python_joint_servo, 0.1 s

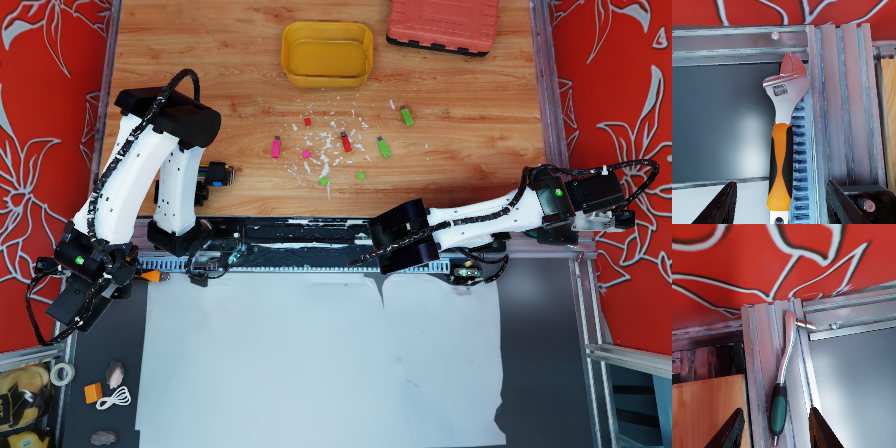R joints -76 31 24 -47 15 19, 7 -490 96, -10 -60 -79, -99 16 1, 44. L joints 153 45 33 -64 26 62, -88 437 99, 2 50 -87, 100 -5 0, 59. Camera -131 -15 843, 19 0 -98, 1 -100 0
right.servo_j([-1.319, 0.548, 0.425, -0.822, 0.258, 0.331])
right.gripper.move(0.044)
left.servo_j([2.677, 0.788, 0.574, -1.112, 0.451, 1.081])
left.gripper.move(0.059)

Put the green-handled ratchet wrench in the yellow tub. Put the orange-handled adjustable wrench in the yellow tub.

right.servo_j([-1.328, 0.555, 0.398, -0.755, 0.270, 0.352])
left.servo_j([2.648, 0.802, 0.556, -1.042, 0.436, 1.041])
left.gripper.move(0.058)
